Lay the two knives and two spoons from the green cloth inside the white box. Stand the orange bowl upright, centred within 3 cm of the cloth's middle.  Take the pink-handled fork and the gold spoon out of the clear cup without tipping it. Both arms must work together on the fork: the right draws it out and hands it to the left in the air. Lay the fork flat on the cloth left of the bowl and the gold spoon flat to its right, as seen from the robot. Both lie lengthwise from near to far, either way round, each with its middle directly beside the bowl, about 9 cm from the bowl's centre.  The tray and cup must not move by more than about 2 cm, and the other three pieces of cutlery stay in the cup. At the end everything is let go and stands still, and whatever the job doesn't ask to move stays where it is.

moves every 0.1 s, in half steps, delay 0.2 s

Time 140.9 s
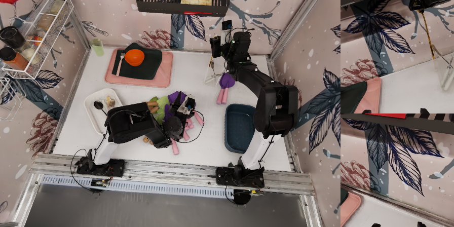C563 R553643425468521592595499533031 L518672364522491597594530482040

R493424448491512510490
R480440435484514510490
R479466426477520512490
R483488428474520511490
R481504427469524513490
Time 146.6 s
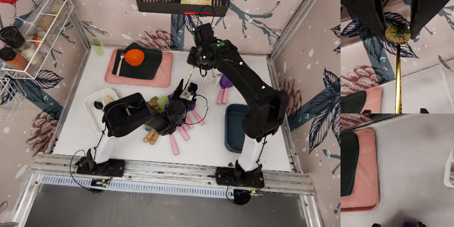C563 R530655397490579561594527481031 L520668379521492597593532482040

L512512510
L512512510
L510512509
L510512509
L508512509
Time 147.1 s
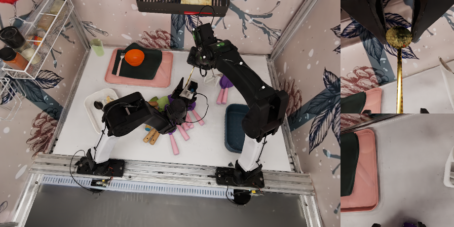C563 R530655397490579561594527481031 L521668380522492597593531482040

L505508506
L504502501
hold
hold
hold
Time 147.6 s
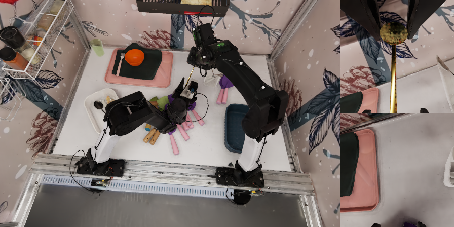C563 R530655397490579561594527481031 L522670381523492597593531480040

L500500500500500500460
L500500500500500500460
L500500500500500500483
L500500500502500501496
L500500500502500501496
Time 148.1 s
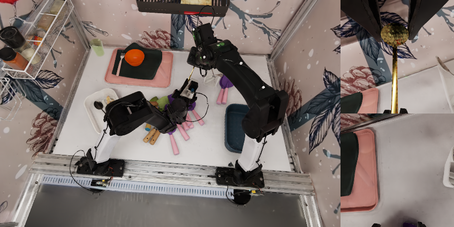C563 R530655397490579561595526481031 L522669381523492597593531481006

L500500500500500500496
hold
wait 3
R499500502499500502526
R499500502499500502526
R500500500499500502523
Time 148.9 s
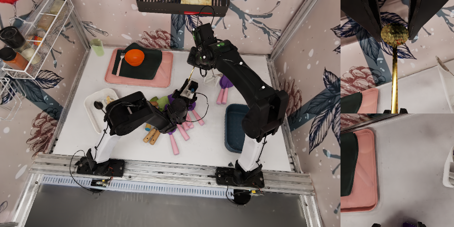C563 R530655397490579561595526481032 L522670381523492597593531481006

R499500502
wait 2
R504492501
R506486500
R509474499
R511460497
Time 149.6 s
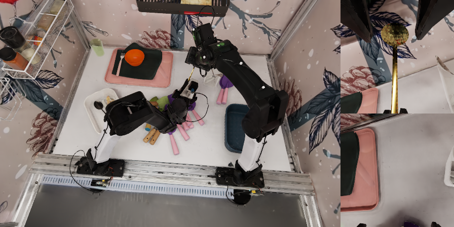C563 R530655397490579560594527481055 L522670381523492597593531480006

R519454491503500497500 L481504513494498498496
R526458485504502493500 L463508526487496496496
R534476477506502487500 L441514542479494493496
R539482475511504485500 L426510550473492492496
R541492477512504483500 L429502547473492487496
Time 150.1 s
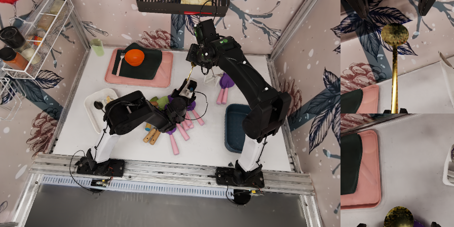C563 R531650395489579561594527481055 L518673385521498598593531481006

R538498487514504483500 L434506544471494487496
R533500494516504482500 L434516542468494488496
R531504493516504482500 L430526543466494489496
R523496499515504486500 L450522526473496492496
R518492502517504486500 L452518525473496492496
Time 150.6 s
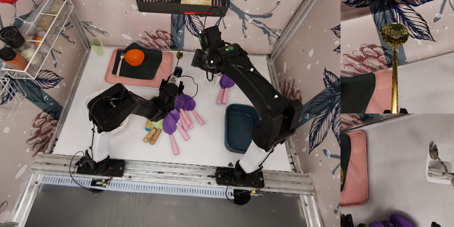C563 R538651389497577564596520480055 L503674396514513598596522484006

R519494500517504486500 L451516529474496490496
R523502493515504484500 L439510540470494489496
R518496497512502487500 L451494535481494488496
R516492501514502488500 L453488536481494488496
R517494499514502488500 L456492534479496487496
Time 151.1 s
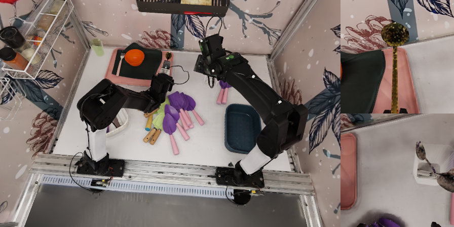C563 R541653386503574567596516479055 L490681404509531595598516486006

R521500492515502486500 L445494543475494486496
R516496497512502487500 L454488534483494488496
R515494500514502488500 L452492533481494488496
R515494500514504488500 L456496532478496489496
R519500493512504487500 L449496543474494488496
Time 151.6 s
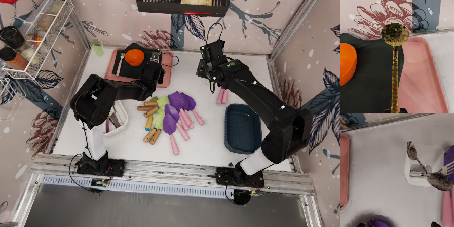C563 R543654384506571571597512479055 L479684411505544590599510489006

R519498493513504485500 L447512555478492489496
R521496494515504486500 L454542555478492491496
R518496495514504488500 L473564540478498495496
R520498496512504487500 L489584534482500498496
R520496496514504488500 L499580537488500498496
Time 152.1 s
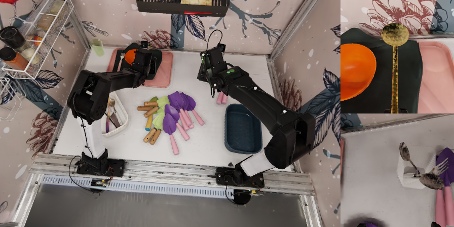C563 R546657381511567573597508478055 L470685422505554584600502493006

R515496498512502487500 L505554539
R516496497512502487500 L504546541
R513494500512504489500 L501536542506498495496
R513496498510504488500 L503526545509498497496
R513496498509504490500 L502524540509498497496
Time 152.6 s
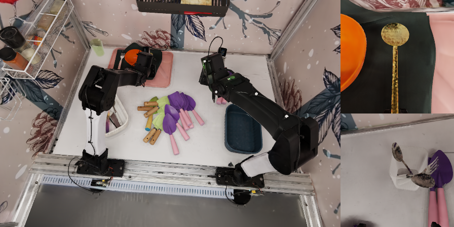C563 R548658380515564576597505477055 L470701427505561579600502492006

R513494498509502490500 L501518536507498498496
R513496498509502490500 L502510534508500496496
R510494501509502492500 L501504530507500498496
R510494501507502492500 L499504525507498498496
R510494501507504492500 L499506523506498500496
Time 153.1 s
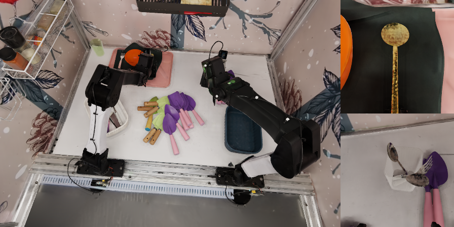C563 R550658378517561577597503477055 L470706432506561579600501492006

R511496499507504492500 L501506523506498500496
R511498497507502492500 L499508523506498500496
R511498497507502492500 L499508523506498500496
R509496499507502492500 L497506522506498500496
R508492502507502492500 L497500518506498500496
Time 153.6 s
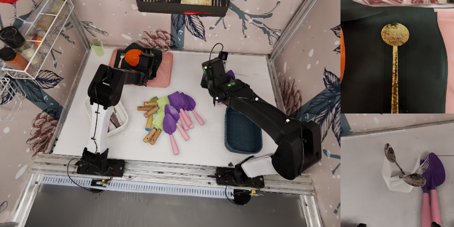C563 R551659378518560578597502476055 L471709434506560579600501492006

R506494502506502494500 L496500513
R506494502504502493500 L496502511
R506494502504502493500 L496500511
R504494501504502495500 L496500511
R504496501 L496500507
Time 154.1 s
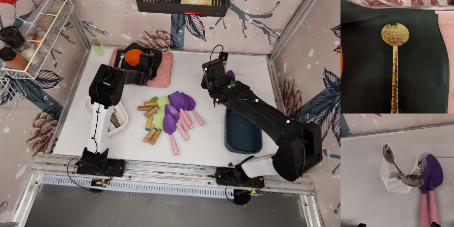C563 R551659378519558579597500476055 L471709435506559580600500492006

L496502505
L497502501
hold
hold
hold
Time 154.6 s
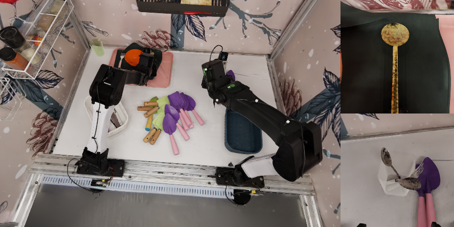C563 R552658378521557580597499475055 L471709436506558581600500492006

hold
hold
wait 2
L498502499500500500520
L500502500500500500520
L500502500500502500515
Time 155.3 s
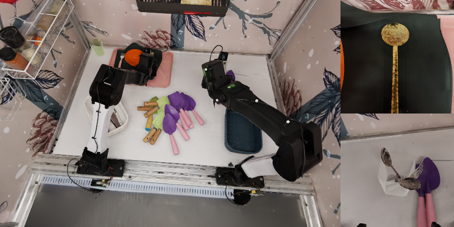C563 R552658378521557580597499475055 L471709436505558581600501493009

hold
hold
hold
hold
hold
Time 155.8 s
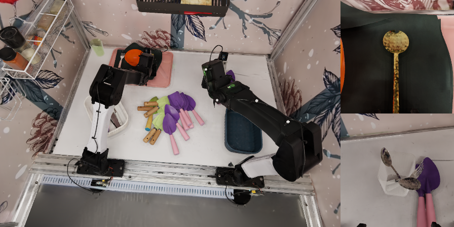C563 R552658378521557580597499475055 L470709437505558582600501493024

L500486481
L501468465
L499436437
L498406413
L499374403
L503350404
L485350414501498496500
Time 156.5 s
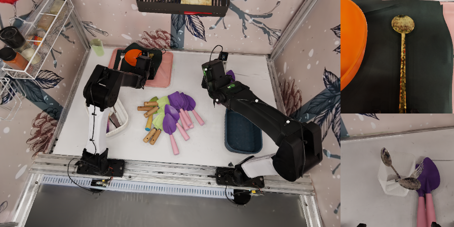C563 R552658378521557580597499475055 L467703425505560580600502492024

L462364419494496498500
L443386434485496500500
L431408439479496502500
L433430448476498503500
L444432451477502501500
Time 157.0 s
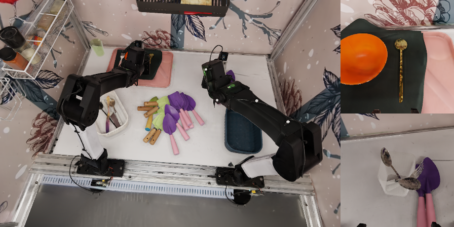C563 R552658378521557580597499475055 L462676413505559581600501493024

L459432456483504501500
L469432459485506500500
L478440464490506499500
L485448468492506500500
L492460472494504498500
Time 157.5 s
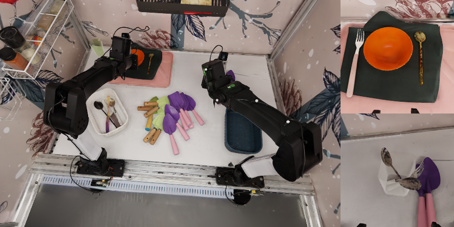C563 R552658378521557580597499475055 L452667409503567574600502494024

L498466479
L501466484
L502462486
L502460488505502497500
L501458490505502497500
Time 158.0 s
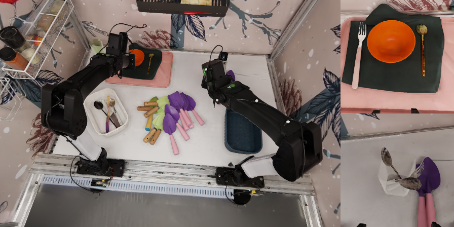C563 R552658378521557580597499475055 L451667407503571571600502493024

L502460492507502498500
L501474496
L501494498
L501508498
L500510500
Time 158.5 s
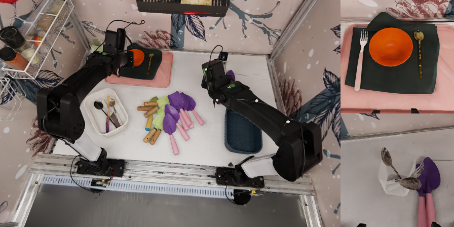C563 R552658378521557580597499475055 L451660406505568573600501493024

L502510501
L502508501
L502508501
L500508500
L500508500
L502508501
L500508500
L500508500
L500508500
L502508501
L502508501
L500506500
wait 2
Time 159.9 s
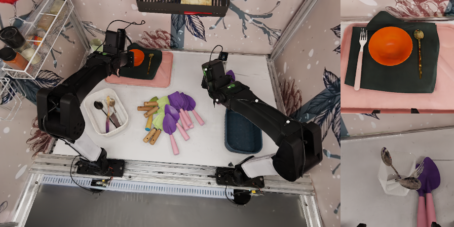C563 R552658378521557580597499475055 L451661406505569573600501492024

hold
hold
hold
hold
hold
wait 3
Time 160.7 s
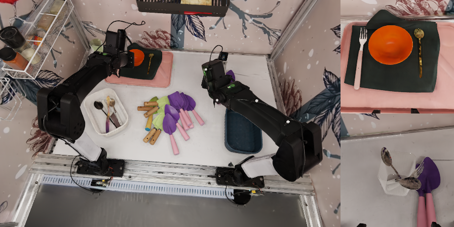C563 R552658378521557580597499475055 L451662405505569572600501492024

hold
hold
hold
hold
hold
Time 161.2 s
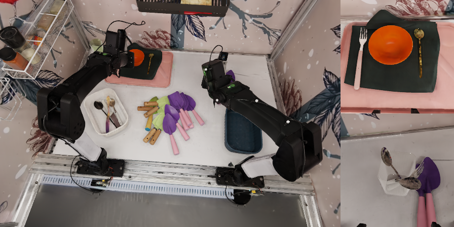C563 R552658378521557580597499475055 L451662406505569572600501492024

done
